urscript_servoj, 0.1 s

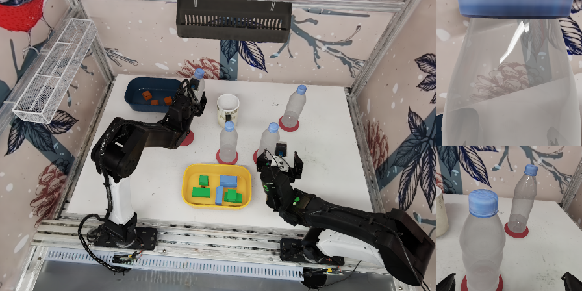R joints 55 58 19 17 61 12, 268 -185 180, 97 -15 -20, -12 -98 15, 90. L joints -24 110 58 46 -17 12, 516 129 184, 98 -12 -13, -14 -96 -23, 63. Camera -192 -7 946, 53 3 -85, 7 -100 1
servoj([0.9602, 1.0164, 0.3248, 0.2967, 1.0629, 0.2045]) # right
rq_move(3) # right
servoj([-0.4234, 1.9206, 1.0060, 0.7993, -0.3002, 0.2026]) # left
rq_move(77) # left

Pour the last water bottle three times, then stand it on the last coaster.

rq_move(0) # right
servoj([-0.4585, 1.9496, 1.0832, 0.8217, -0.3856, 0.2296]) # left
rq_move(194) # left
